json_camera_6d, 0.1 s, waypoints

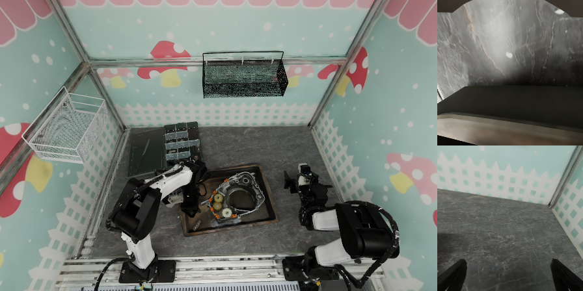R 356 123 894, -2 -64 77, 99 -12 -8, 92. L -112 282 845, 3 82 57, 5 -57 82, 38. Camera 886, 1 -62 -79
{"right": {"position": [0.356, 0.123, 0.894], "rotation": [-0.144, -0.761, -0.633, 0.989, -0.121, -0.079], "gripper": 0.092}, "left": {"position": [-0.112, 0.282, 0.845], "rotation": [-0.998, -0.006, 0.057, 0.050, -0.573, 0.818], "gripper": 0.038}}

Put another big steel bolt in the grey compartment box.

{"right": {"position": [0.356, 0.123, 0.894], "rotation": [-0.144, -0.760, -0.634, 0.989, -0.122, -0.078], "gripper": 0.092}, "left": {"position": [-0.110, 0.288, 0.858], "rotation": [-0.998, 0.011, 0.063, 0.044, -0.598, 0.800], "gripper": 0.039}}
